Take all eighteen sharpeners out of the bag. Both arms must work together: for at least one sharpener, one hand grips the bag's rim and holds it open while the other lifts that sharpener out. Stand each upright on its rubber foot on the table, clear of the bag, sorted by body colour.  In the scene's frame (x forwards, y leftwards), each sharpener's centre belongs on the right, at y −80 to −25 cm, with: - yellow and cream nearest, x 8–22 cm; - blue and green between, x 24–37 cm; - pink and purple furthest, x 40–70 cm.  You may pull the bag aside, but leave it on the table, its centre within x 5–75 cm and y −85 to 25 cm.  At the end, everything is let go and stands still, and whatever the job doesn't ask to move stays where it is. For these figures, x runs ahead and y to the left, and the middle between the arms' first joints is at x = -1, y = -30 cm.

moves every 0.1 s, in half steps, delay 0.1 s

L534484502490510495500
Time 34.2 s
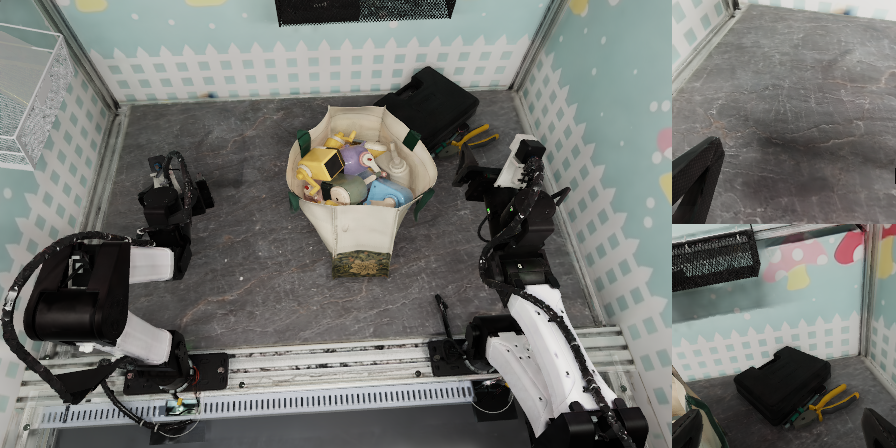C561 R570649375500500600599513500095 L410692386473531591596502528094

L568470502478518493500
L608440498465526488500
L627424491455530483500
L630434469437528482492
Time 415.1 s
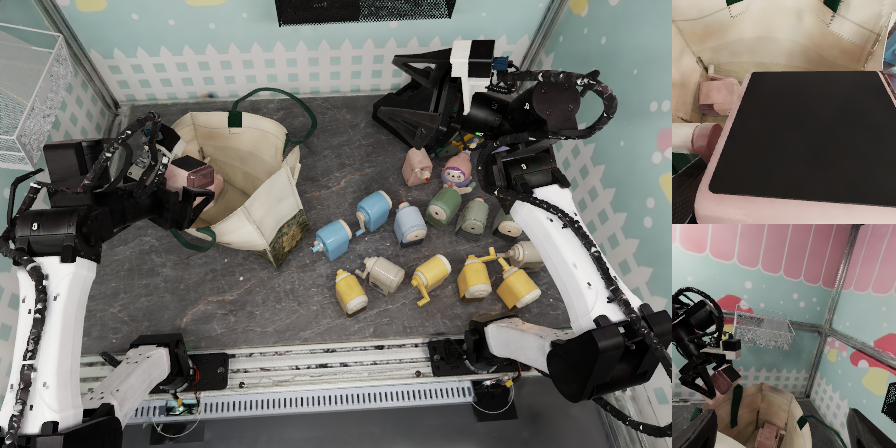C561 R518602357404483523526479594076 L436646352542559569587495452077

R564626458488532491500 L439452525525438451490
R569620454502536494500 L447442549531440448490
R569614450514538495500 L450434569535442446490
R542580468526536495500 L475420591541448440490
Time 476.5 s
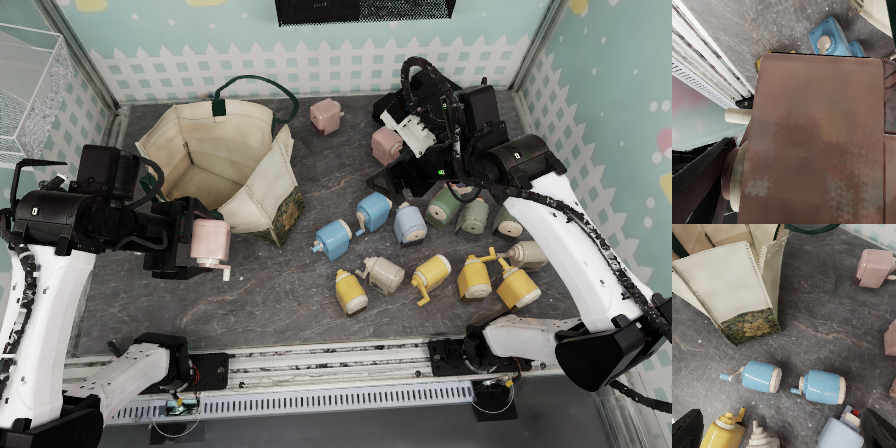C561 R522646360438567541564513576094 L449656323554582521506471596077

L515590453441470477490
L514594499457474478490
L514610531469478478490
L514618533483486483490
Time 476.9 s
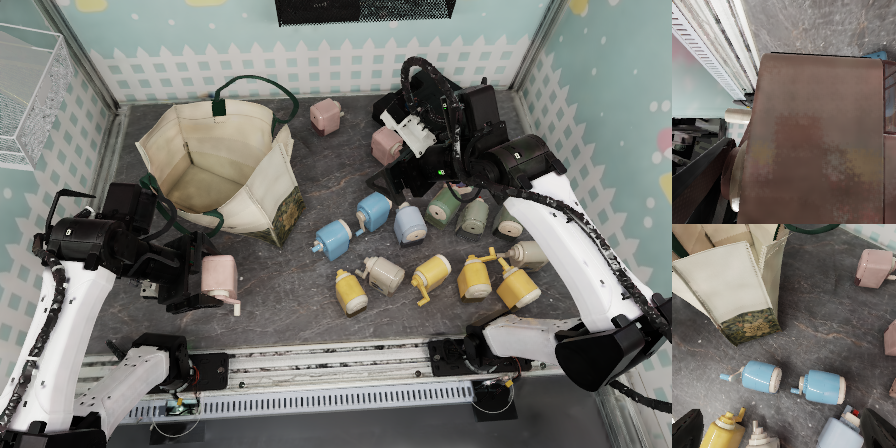C561 R522646360438567541564513576094 L450673316558581507492497600077

L513616525493492486490
L511598517501496488490
L509582511503496490490
L508564508504498492490
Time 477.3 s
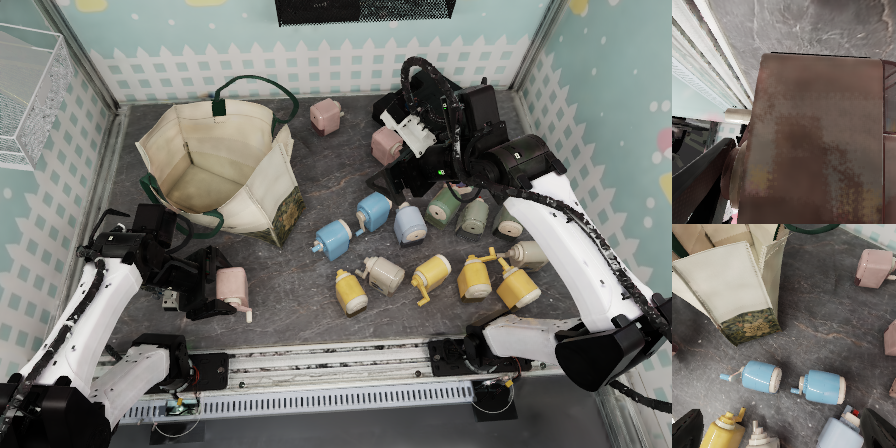C561 R522646360438567541564513576094 L451693319561579504488504599077

L508556506502498492490
L508546502500498492490
L508540500498498494490
L506522498496498494490
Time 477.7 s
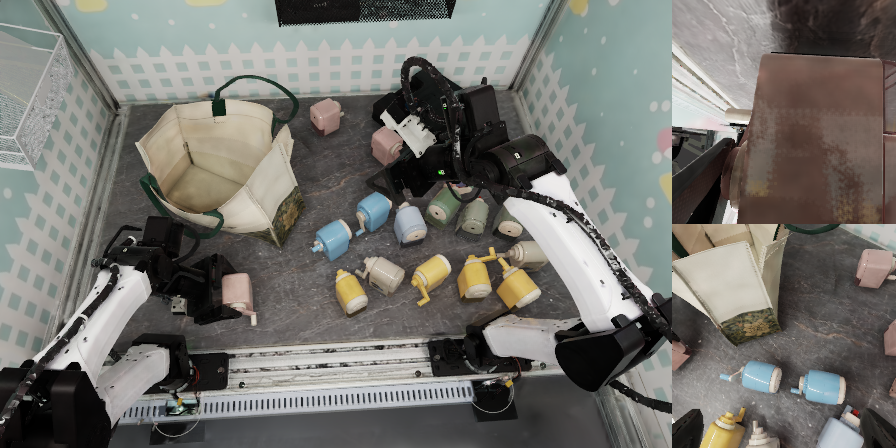C561 R522646360438567541564513576094 L451703320561579506488501599077

L506510496496498494490
L506504492494498494490
L505504488492498494490
L505504484490498493519
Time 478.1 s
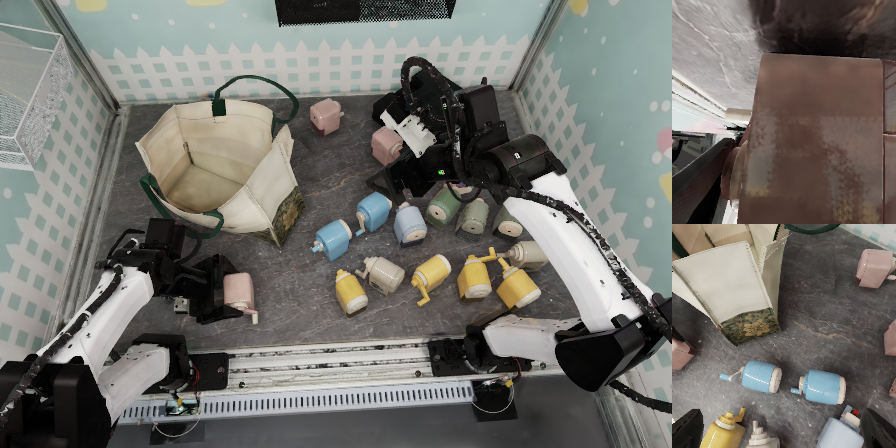C561 R522646360438567541564513576094 L451704321561579508488499599077

L505504482488498493519
L505504484490498495517
L503506486492498498500
L501506490492498500500
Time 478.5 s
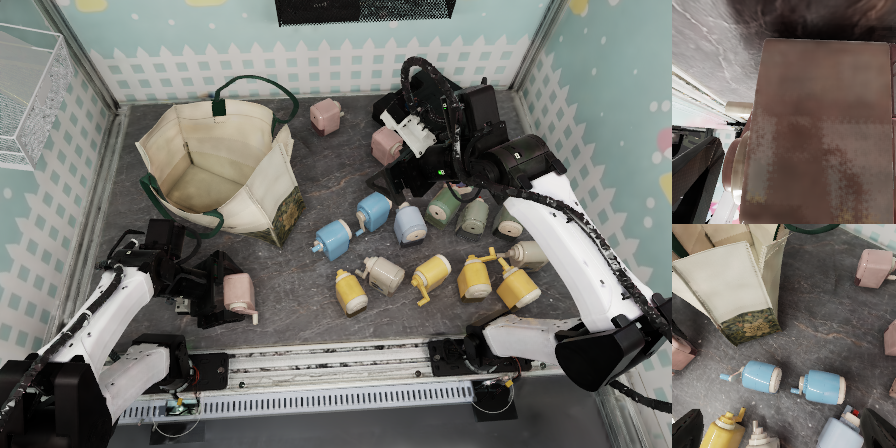C561 R522646360438567541564513576094 L452704321564577507488501599094

L498504492
L480474493
L464446494
L448400493
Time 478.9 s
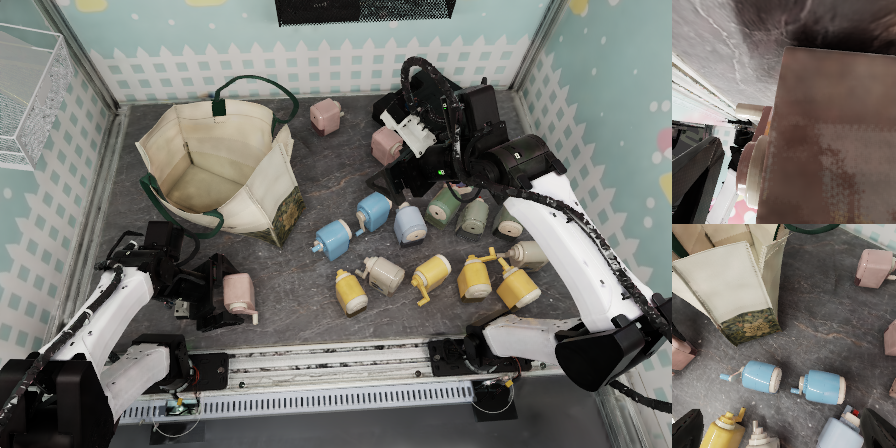C561 R522646360438567541564513576094 L450704320564577506485505599094

L445366489504508502500
L465402476500512500500
L488448463494516500500
L506490460490514497500
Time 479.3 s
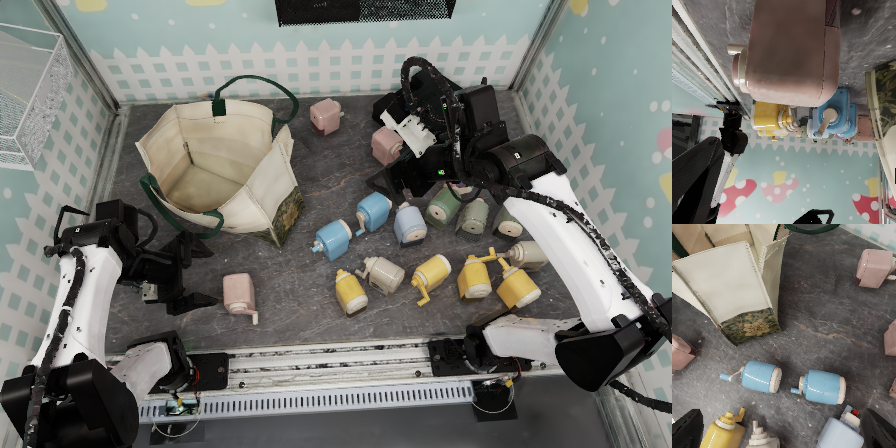C561 R522646360438567541564513576094 L442687323563577512481500598094

L505496474494510500500
L503496486498508500500
L500498492500506502500
L500498496
